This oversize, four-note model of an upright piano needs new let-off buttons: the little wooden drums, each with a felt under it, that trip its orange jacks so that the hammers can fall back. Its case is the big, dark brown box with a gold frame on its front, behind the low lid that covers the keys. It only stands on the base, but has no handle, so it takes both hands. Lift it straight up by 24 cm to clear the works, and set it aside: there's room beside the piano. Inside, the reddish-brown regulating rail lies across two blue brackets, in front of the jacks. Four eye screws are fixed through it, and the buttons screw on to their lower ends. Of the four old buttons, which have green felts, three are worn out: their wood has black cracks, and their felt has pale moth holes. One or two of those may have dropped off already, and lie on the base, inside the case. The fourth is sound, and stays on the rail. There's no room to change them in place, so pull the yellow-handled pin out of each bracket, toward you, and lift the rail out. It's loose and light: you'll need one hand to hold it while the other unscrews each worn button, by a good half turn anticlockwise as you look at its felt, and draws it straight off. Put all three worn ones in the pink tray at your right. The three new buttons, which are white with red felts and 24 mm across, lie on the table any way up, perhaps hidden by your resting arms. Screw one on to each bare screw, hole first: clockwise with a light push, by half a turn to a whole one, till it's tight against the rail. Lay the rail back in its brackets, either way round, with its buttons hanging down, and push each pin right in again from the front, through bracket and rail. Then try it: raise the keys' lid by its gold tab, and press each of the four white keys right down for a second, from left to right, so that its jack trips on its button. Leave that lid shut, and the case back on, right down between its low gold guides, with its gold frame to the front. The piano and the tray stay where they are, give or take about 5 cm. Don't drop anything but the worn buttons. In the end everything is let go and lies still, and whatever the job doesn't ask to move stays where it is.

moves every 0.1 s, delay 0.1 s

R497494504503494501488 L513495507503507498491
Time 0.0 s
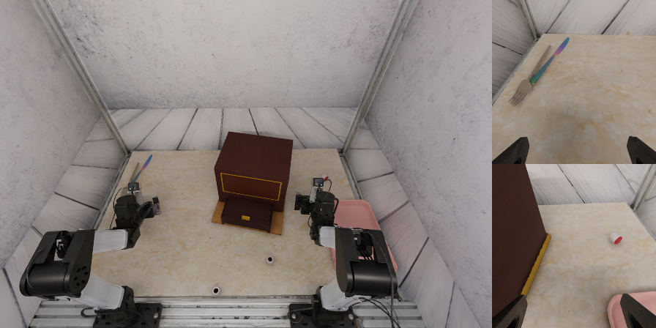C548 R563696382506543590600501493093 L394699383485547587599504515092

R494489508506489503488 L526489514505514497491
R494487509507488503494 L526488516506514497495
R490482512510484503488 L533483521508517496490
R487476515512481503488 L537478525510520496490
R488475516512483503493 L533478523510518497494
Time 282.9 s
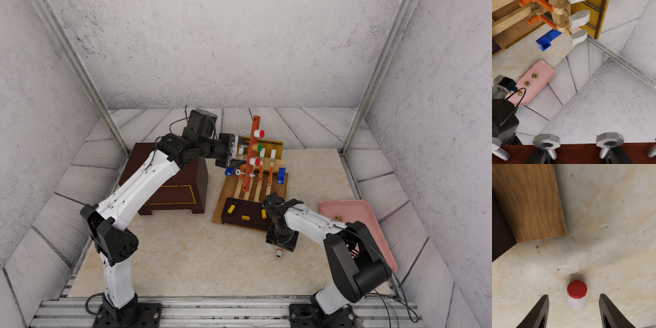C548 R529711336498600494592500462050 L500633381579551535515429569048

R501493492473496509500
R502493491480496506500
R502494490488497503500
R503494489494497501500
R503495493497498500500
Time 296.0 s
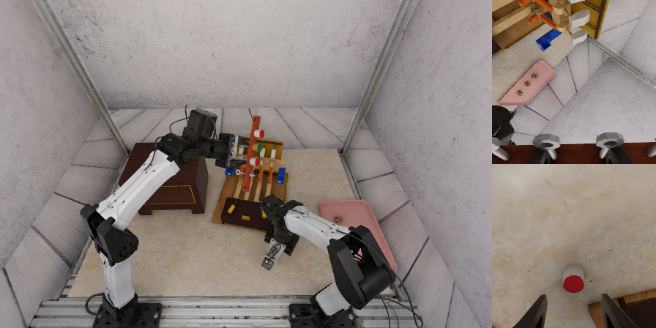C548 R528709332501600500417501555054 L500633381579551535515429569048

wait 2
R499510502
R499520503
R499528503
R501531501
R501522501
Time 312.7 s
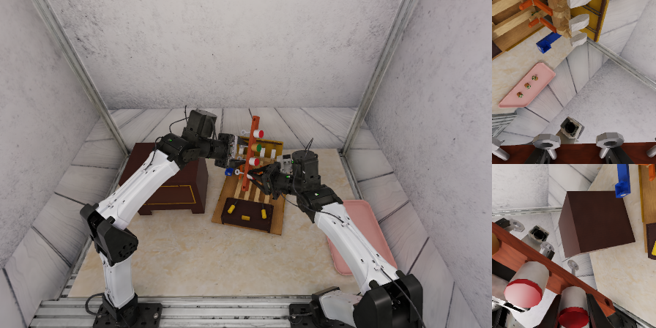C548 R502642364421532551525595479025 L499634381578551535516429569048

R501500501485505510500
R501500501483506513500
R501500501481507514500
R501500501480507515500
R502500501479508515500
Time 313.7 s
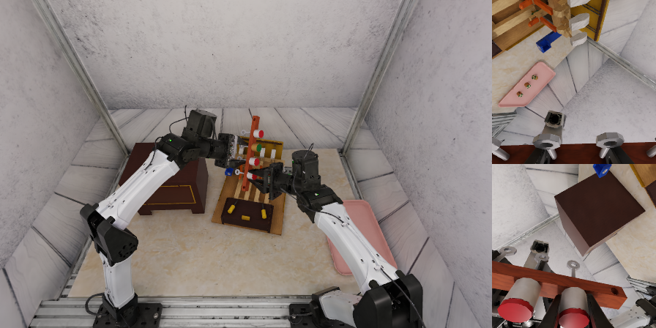C548 R501641364420532551495581442024 L499633381579551535515429569048

R503501501483506512500
R502501501488505509500
R502502501492504507500
R502501502494503505500
R502502502495503505500
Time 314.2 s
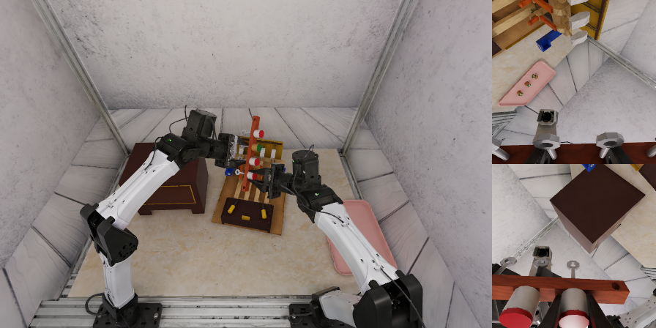C548 R501641364420531550487574434024 L499633381579551534516429569048

R503502501496502504500
R503502501497502503500
R503501501498502502500
R502501500
hold
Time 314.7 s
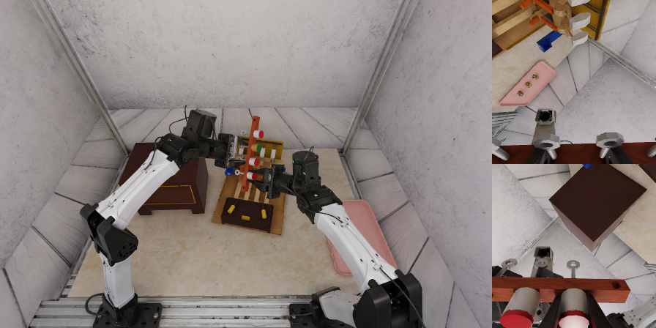C548 R501641364419530550484572432024 L499634381579551534516429569048

hold
hold
hold
R501501500499500500514
R501501500500500500512
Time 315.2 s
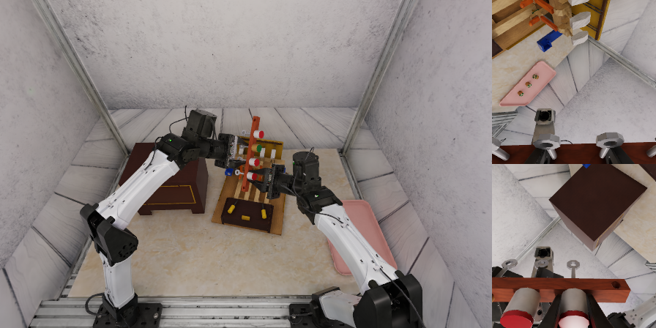C548 R501641364419529551482570431028 L500633380579551534516429569048

R500501500501499499508 L499500502
R499503499501498498500 L498500503
R498503499502498497500 L497500503
R498503499502498497500 L497501503
R505500496501499498500 L498500503
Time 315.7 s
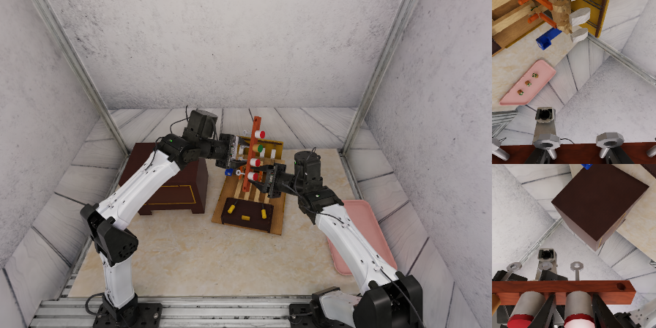C548 R502641365419529552481570431036 L500633380579551534516429569048

R510498493 L498500502
R514496491 L498500503
R512494491 L497501503
R510490489 L495501504
R508488489502498501500 L494502506501498502490
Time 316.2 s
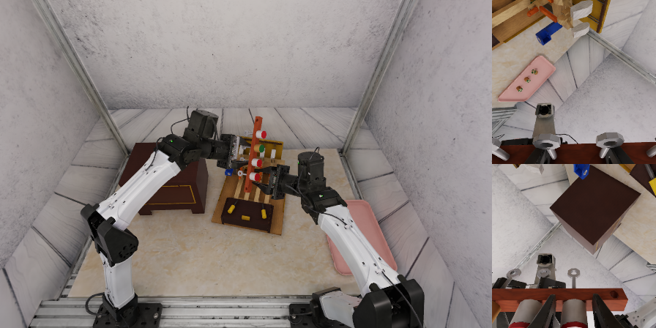C548 R506643364421532552482568429036 L501633379581550532515430570048

R508487489502498502500 L494503506501498503490
R508486489502498502500 L495503505501498503490
R508485489502498503500 L496506504501498503490
R508485489502498503500 L496509503500499503490
R506485490503497502500 L497510502499499503490
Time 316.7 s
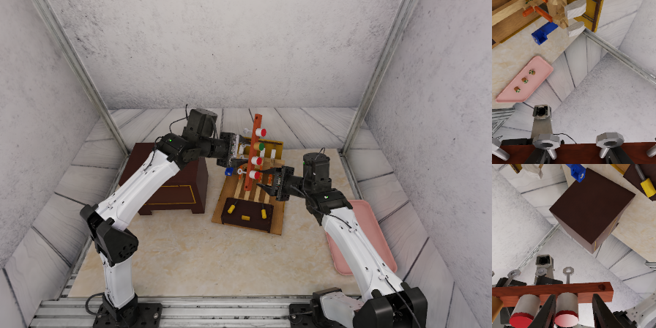C548 R509642362421533552480567428036 L501631380580549534515428568048

R503486492503497502500 L498509501
R501487493503497502500 L498508501
R500485494504497502500 L499507501
R500485495505498502500 L499506501
R500485495505498502500 L500504501
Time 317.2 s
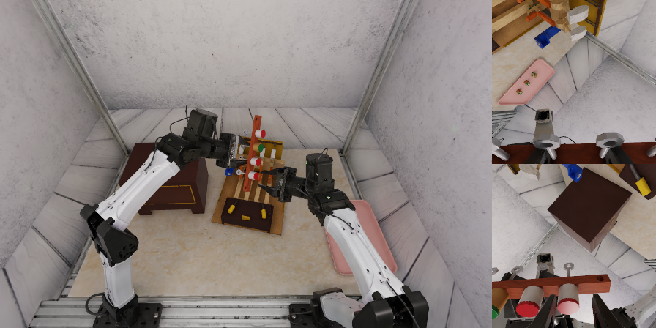C548 R510642361420533550481566427036 L500633380579551534516429569048

R500485496505499502500
R500488497504499501500
R500491500503499501500
R500494501
R500497501
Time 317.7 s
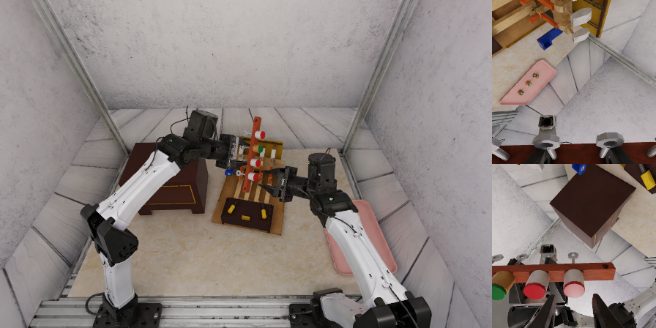C548 R510639360419530550481568429036 L500633380579551534516429569048

hold
hold
hold
R512496493496502501500
R524491485493504503500
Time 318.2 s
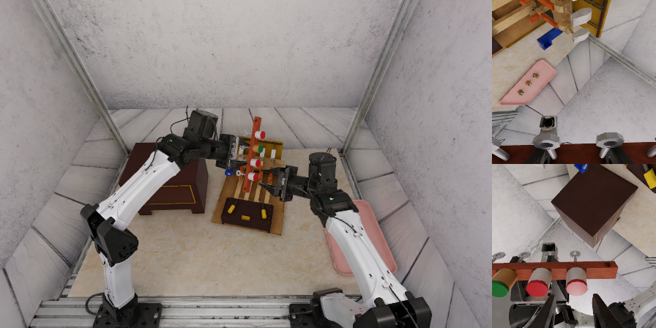C548 R510638360419530550481568429036 L500633380579551534516429569048

R533488477489505505500
R524491477489503505500
R522495474484502507500
R524499473478503509500
R521502476479503509500
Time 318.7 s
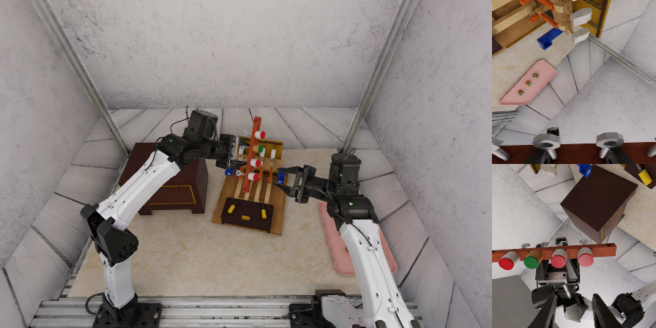C548 R523632354422529555471561427036 L500633380579551534516429569048

R519500475477504511500 L500501500506501505490
R516501473474503513500 L500505500512501510490
R517500475471505515500 L500508499517502515490
R516501477470506516500 L500511498520502519490
R506507481493495501500 L501512496521503521490
